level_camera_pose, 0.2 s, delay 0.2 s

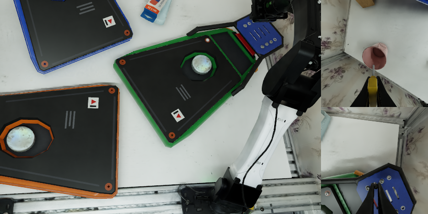R 418 621 573, -4 92 40, 99 -3 16, 10. L -437 538 466, -8 95 31, 47 31 -83, 12. Camera 735, 18 92 36, 98 -19 0
R605655393496592540599497516010 L391635366492595531547531417012

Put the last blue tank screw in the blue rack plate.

R604656391494593537599499517005 L391635366492595531547531417000
